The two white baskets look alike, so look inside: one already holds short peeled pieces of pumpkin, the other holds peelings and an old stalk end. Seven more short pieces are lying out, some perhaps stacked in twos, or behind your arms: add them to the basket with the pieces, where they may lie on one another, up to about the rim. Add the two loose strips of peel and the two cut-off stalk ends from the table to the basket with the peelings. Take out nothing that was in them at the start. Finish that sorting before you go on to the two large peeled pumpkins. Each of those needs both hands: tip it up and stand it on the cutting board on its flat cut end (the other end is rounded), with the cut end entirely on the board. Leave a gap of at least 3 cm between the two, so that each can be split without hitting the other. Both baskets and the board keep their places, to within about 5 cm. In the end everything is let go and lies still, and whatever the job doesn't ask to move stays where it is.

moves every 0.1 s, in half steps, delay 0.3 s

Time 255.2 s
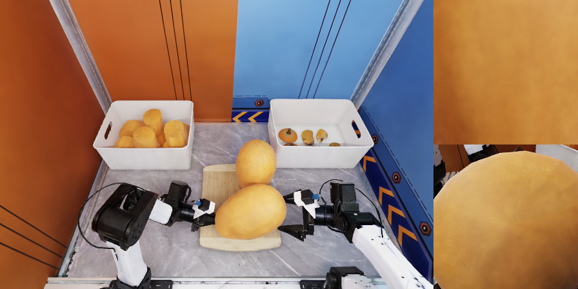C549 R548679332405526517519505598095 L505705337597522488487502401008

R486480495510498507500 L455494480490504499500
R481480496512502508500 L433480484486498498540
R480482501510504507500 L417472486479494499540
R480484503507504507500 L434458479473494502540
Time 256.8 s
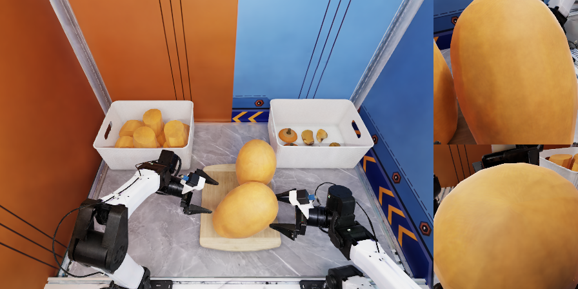C549 R542675332404518522523503597095 L500672343596522484480517403093

R496502507504506498500 L517502488471506508500
R496502507504506498500 L512510490468504508500
R497504506504506498500 L507520490466502510500
R496502504504504498500 L507534487465502511500
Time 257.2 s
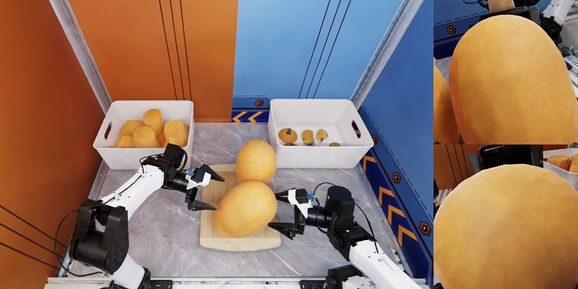C549 R541674333404517524525504597095 L504666342596521480476518405093

R497502503 L509540487466502512500
R497502503 L511544488469502512500
R497500503 L512544490472502512500
R497500503506504500500 L507544493474500514500
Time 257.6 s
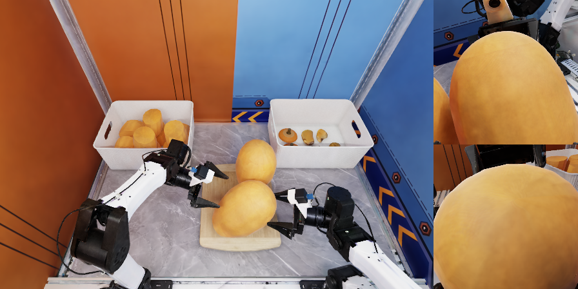C549 R541674333404517525526504597095 L507663342595521477473519405093

L501544496474500514500
L496546499474498514500
R500504503 L496546499474498514500
R500504503 L493546496474498514500
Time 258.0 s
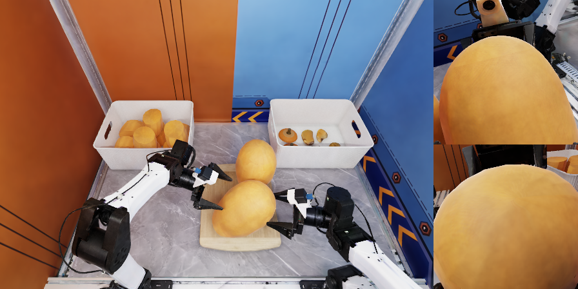C549 R540674333404516525526503597095 L509663340594521474471517406093

R500504503 L494544495474498514500
R500504503 L494540495478498512500
R502504504 L494526495485498508500
R502504504 L494516495490498507500
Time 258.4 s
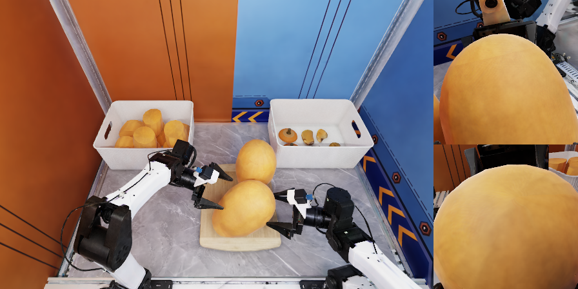C549 R540674333404516525526503597095 L509664341594521474470514406093

R502504504 L497514494493498504500
R503504503 L498510496
R501504501 L499506499
R501504501
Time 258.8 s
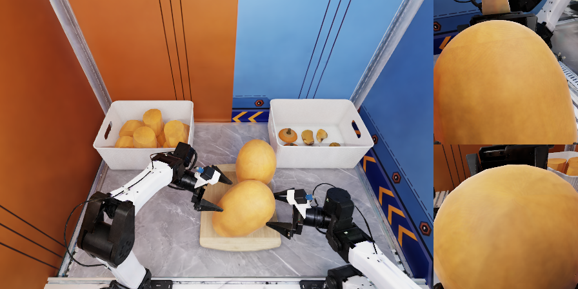C549 R540674333405516525526502597095 L509667341593523473470507405093

R501504501 L500496503
hold
hold
R500498506503510503500 L511496502
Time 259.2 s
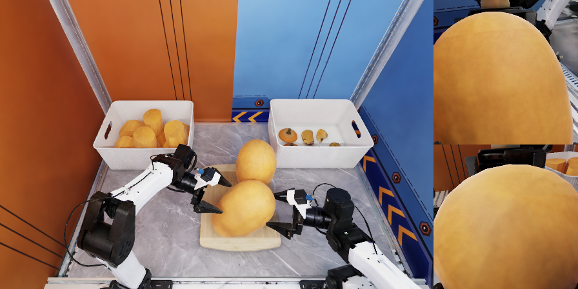C549 R540674333405516525526502597095 L509669340593524472471504404093

R499494510504518507500 L521496504504502498500
R496494507503518508500 L526498502504504501500
R496492507503514508500 L527500495504506501500
R497488509503512508500 L521506498503504506500
R499490507503508506500 L521508498503506508500
R492486512503508503500 L514508497502506507500
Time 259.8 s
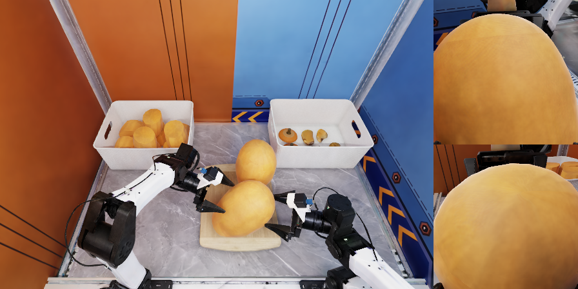C549 R539674332406513531531499595095 L511668340593524472470505405093

R486484515503506503500 L505506494499504504500
R478482515504504501500 L494506492
R472480515 L487506491497502500500
R469478518 L484506491
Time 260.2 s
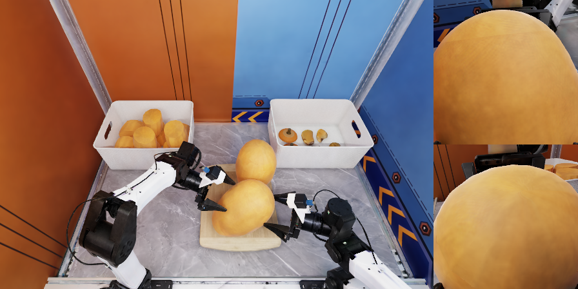C549 R539674333407511534534501594095 L512669342593527473471506405093

R469480518 L484506491494502500500
R468480517 L484504491
R468480517 L484504491496502499500
R469482518 L484504491494502497500
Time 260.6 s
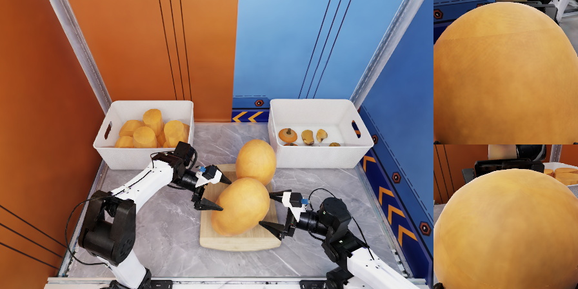C549 R535673334407510535535499594095 L508670343593528475473505404093

R471484517 L484504491494502497500
R468484517 L481504491494502497500
R468486517 L478502491494502497500
R464486518 L474502492493500496500
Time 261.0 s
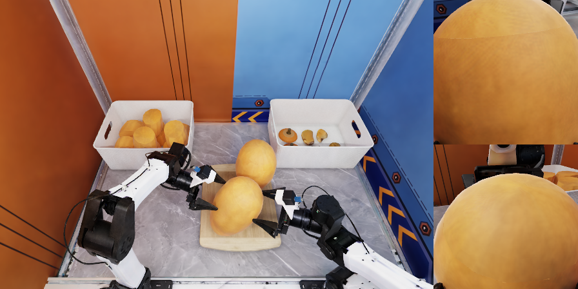C549 R530671335407510534534498594095 L504671344593529477475504403093

R462484520494502500500 L473502494491500497500
R461484518494502500500 L472502495491498497500
R462480520 L470502497492498500500
R464486518 L470502497493500502500
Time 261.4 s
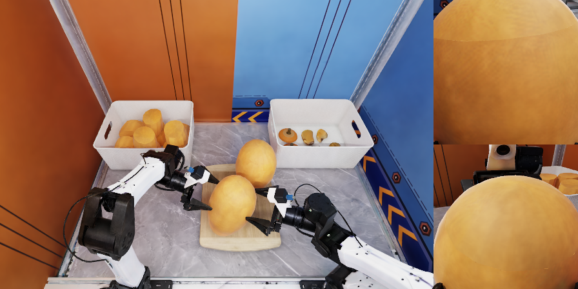C549 R525671336407511535535497594095 L499672345593529479477503403093

R465480517 L472502498494500500500
R469468518502502507500 L477500498
R474456519505502510500 L483496498494502497500
R479450522506504511500 L491492497494502497500
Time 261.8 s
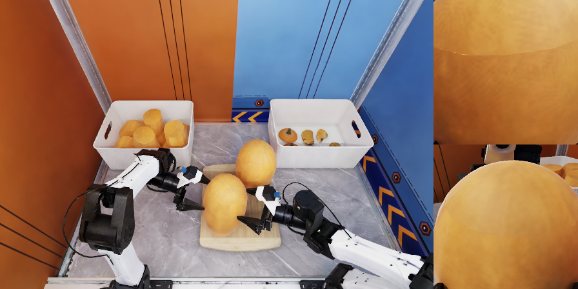C549 R519674337407516534534499594095 L493675346593531482481500402093

R482448519506502514500 L492492500
R492450514506502514500 L484492499496498502500
R500448511506502514500 L476494502495496506500
R507450510506502514500 L470494505495496509500
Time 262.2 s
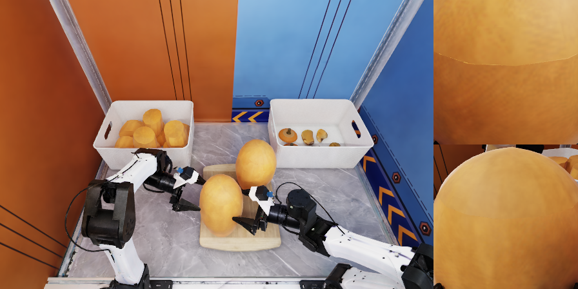C549 R516676338408519533534500594095 L490677346593532481480499402093

R512450508506502514500 L470494505496498510500
R513452507505500513500 L475494504497498509500
R516460507505500510500 L477496501496498507500
R516468504503500508500 L477498501495498509500
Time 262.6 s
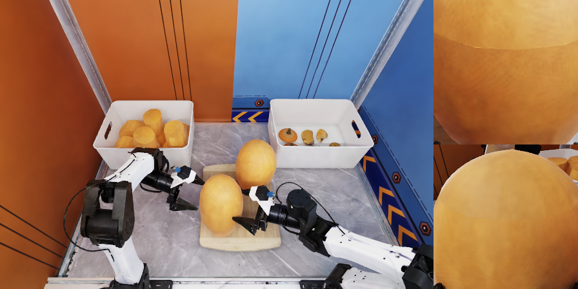C549 R516675337408518534534500594095 L487677347592534482482498402093

R516470501503498508500 L477496501496498507500
R514474500503498508500 L479496502496500507500
R510474501502498507500 L484494499496500504500
R506474500502498507500 L490494496
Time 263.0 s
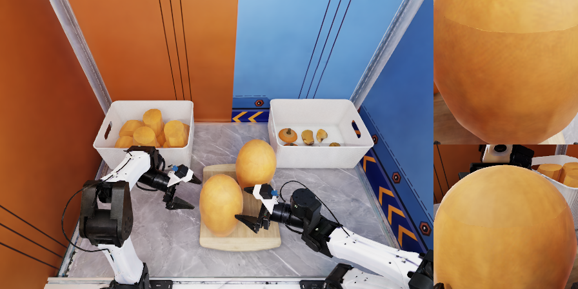C549 R518673338408516535535499594095 L484677348591538484484497401093

R504474501502498507500 L494496495
R503472503503500508500 L496494496
R502472504503500508500 L496494496
R503472506503500508500 L496494496
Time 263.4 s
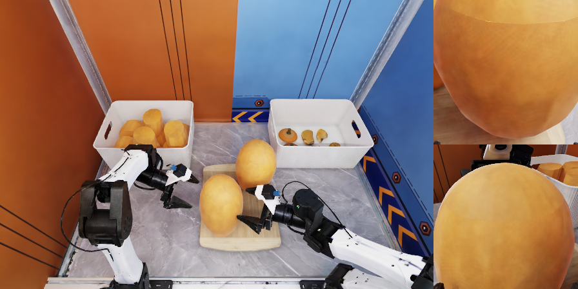C549 R519673337408517534535500594095 L483677348590540484484497401093

R502474504503500508500 L496494499
R500476503504500507500 L497496500
R499478501504498507500
R499482501504498504500
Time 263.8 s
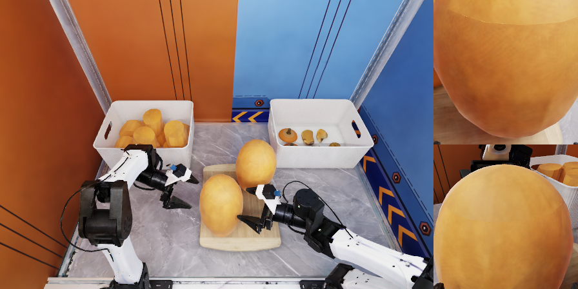C549 R520672338408516535535500594095 L482677348590540483484496401093

R497488503
R497490503
R497492503
R499494501
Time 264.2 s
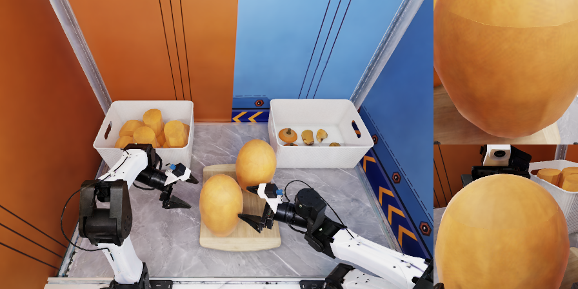C549 R520671338407514534534501594095 L482676348590540483484495401093

hold
hold
hold
R521510489496496496500 L482492508500486500500
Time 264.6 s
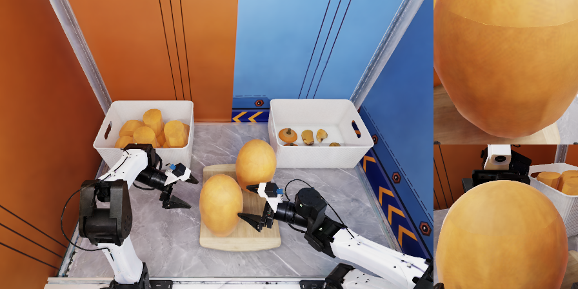C549 R520669338407513534534500594095 L482676348590540483484495401093

R543520477491490492500 L464486515501474501500
R559520475488488486500 L443476520503460500500
R559528473485484481500 L434466518506454500500
R552536474482486478500 L434460515508452500500
R547528476482488478500 L434458515508450500500
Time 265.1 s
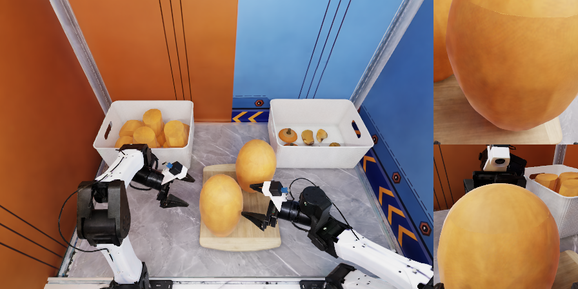C549 R524667338407512534534499594095 L478676350591540490491494401093

R544520470484492479500 L437462515508452497500
R541516468485494481500 L440464515508454497500
R527522471487494485500 L461474513507468496500
R527524471485496483500 L468476511505472494500
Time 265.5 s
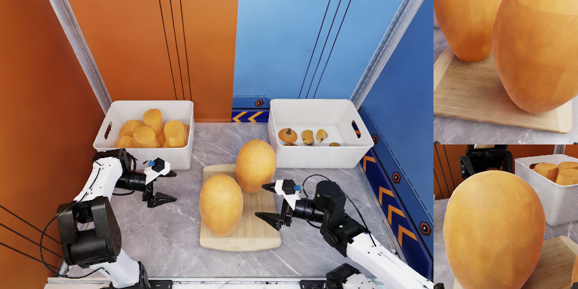C549 R533667337407520532532500595095 L466671352589542515518498402093

R527524471485498483500 L472476509507476493500
R525516474488498486500 L476478508508480494500
R523512472490498488500 L489480503508488494500
R520518472487498488500 L501484501508494494500
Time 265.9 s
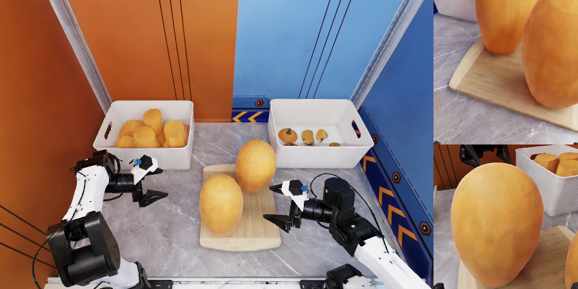C549 R538666335408525531532500595095 L458668354585543531534499406093

R520518472487500488500 L506488500507498496500
R518516473490500490500 L506488500507498496500
R516514474490500490500 L507486498507498496500
R515514478490500490500 L506486500510498495500
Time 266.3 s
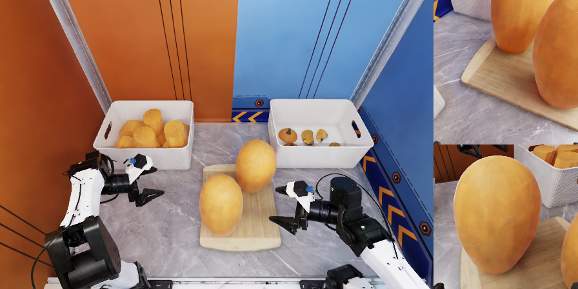C549 R542665333411531532534500594095 L454667355582542538542499409093

R516510480491500489500 L506488500508500497500
R514512483493500490500 L504492501506500497500
R511516485493500493500
R505520489491500495500
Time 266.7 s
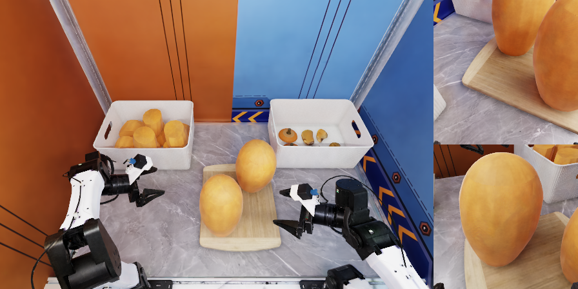C549 R545664330412533533535498594095 L455666355582541539543500410093

R504518490493500496500
R503516491493500496500
R503514494494500497500
R501514496494500497500
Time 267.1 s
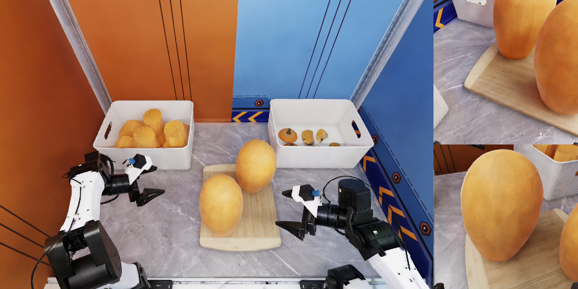C549 R546663329413535533535498594095 L455665355583539540543502410093

R501510496
R501508499
R501506499
R500504500
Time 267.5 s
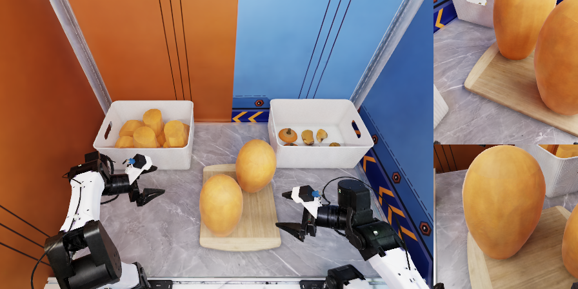C549 R546664328413537533535499594095 L455665355583539540543502410093

hold
hold
hold
hold
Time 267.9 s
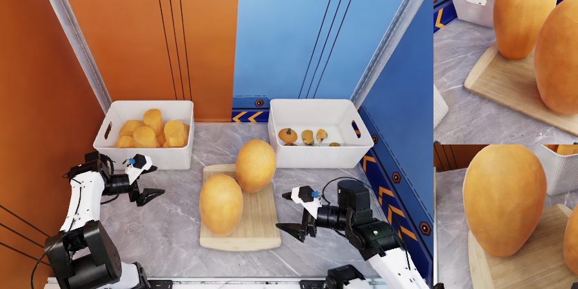C549 R546665328413538532535500594095 L455665355583539540543502410093

hold
hold
hold
hold
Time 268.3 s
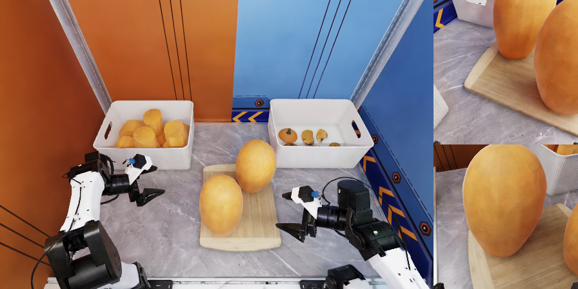C549 R546665328413538532535500594095 L455665355583539540543502410093

hold
hold
hold
hold
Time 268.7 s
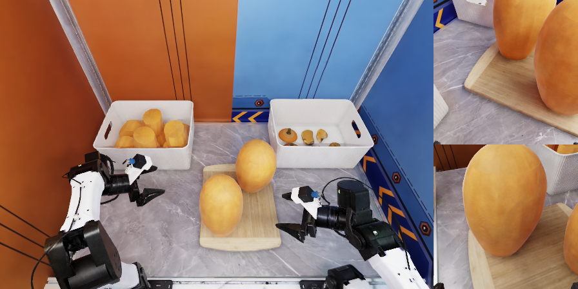C549 R546665328413538532535500594095 L455665355583539540543502410093

done
